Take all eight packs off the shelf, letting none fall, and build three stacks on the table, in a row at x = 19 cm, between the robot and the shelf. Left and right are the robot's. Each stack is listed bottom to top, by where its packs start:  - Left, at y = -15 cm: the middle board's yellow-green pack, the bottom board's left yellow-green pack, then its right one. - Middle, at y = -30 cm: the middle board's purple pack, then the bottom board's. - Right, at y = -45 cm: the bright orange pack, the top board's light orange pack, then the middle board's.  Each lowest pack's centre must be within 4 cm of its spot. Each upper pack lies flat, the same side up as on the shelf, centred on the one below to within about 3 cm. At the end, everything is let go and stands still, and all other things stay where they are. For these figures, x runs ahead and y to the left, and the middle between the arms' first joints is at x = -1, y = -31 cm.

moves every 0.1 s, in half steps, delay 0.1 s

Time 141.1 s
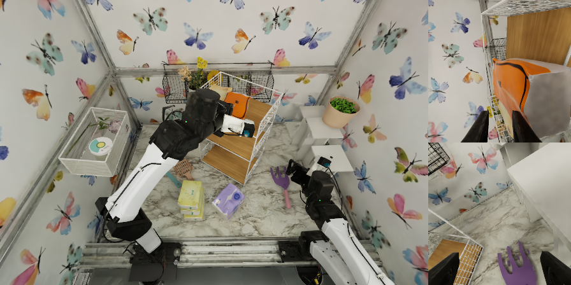C551 R589674362511532594588541476090 L508599364545531584484595474031

L468504462507478488527
L491540488505486488521
L501576506502492493534
L509590510503494495524
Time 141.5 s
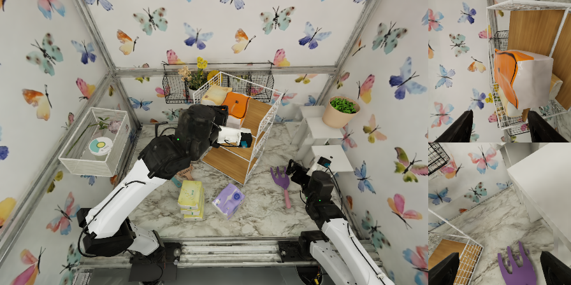C551 R589674362511532594588541476090 L505605360540528587486596475069

L503568505501496496520
L494544499501496496509
L489506496504496493500
L487492491504496491500
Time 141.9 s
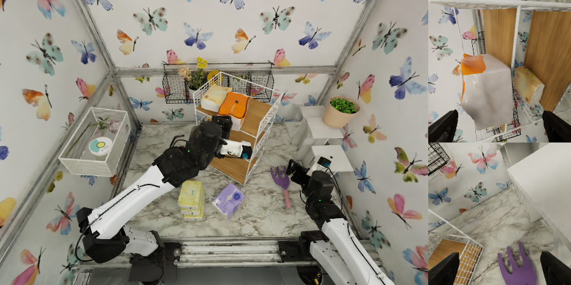C551 R589674362511532594588541476090 L507618362539531587484595473089

L489488490504496493500
L490494492503496495500
L488498495
L488500495
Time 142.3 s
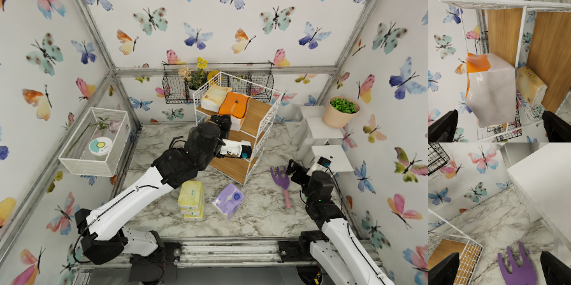C551 R589674362511532594588541476090 L507617362539529587486596475089

L490500494
L493498496
L499500496
L501502498
